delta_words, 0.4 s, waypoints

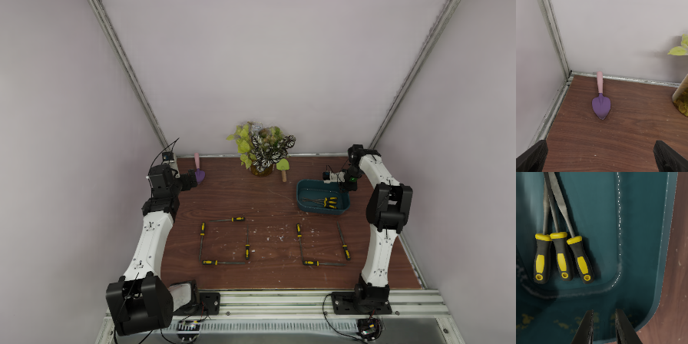R 387 820 584, -7 99 8, 23 -6 97, 21. L -318 622 525, -13 44 89, 99 -1 15, 93. Camera 897, -1 76 65, 100 2 0

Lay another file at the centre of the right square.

R left 11 down 22 near 5 tipnear 6 ccw 13 tipleft 8 close 1 L right 0 tipaway 0
